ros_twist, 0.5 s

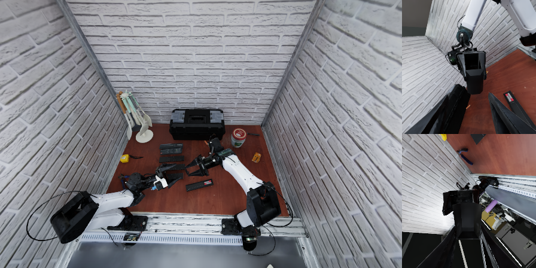R 205 -28 250, -30 92 -26, -65 -40 -65, 39. L 203 37 241, 33 -93 17, -63 -35 -70, 70. Camera -112 -102 932, 63 2 -77, 3 -100 -1

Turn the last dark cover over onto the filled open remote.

right_twist: {linear: {x: -0.006, y: 0.024, z: -0.003}, angular: {x: 0.00, y: 0.02, z: -0.01}}
right_gripper: {position: 0.029}
left_twist: {linear: {x: 0.000, y: 0.000, z: 0.000}, angular: {x: 0.00, y: 0.00, z: 0.00}}
left_gripper: {position: 0.070}
